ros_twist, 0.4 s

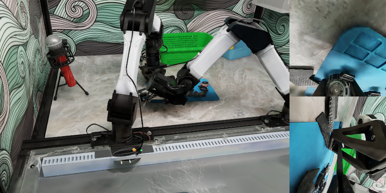R 260 96 46, 96 -7 -28, 29 22 93, 8. L 318 127 20, -20 -5 -98, 39 -92 -3, 36. Camera -662 364 557, 84 -17 -51, -18 -98 2

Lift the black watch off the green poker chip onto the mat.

right_twist: {linear: {x: 0.006, y: 0.004, z: 0.009}, angular: {x: 0.00, y: 0.00, z: 0.00}}
right_gripper: {position: 0.000}
left_twist: {linear: {x: -0.001, y: 0.000, z: -0.002}, angular: {x: 0.00, y: 0.00, z: 0.00}}
left_gripper: {position: 0.031}
